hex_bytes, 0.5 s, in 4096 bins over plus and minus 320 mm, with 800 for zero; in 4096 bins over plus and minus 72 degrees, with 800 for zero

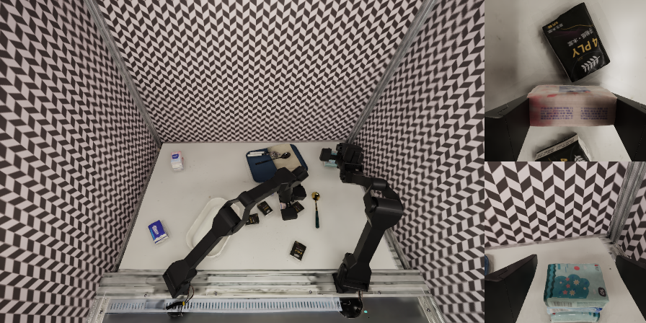R 474 754 675, 17 35 92, 98 1 -18, 79. L 189 840 417, 17 99 2, 8 0 -100, 64. Camera 878, -1 78 63, 100 1 0

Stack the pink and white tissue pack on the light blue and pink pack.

8008008008008008001357F98087BF80080080046D
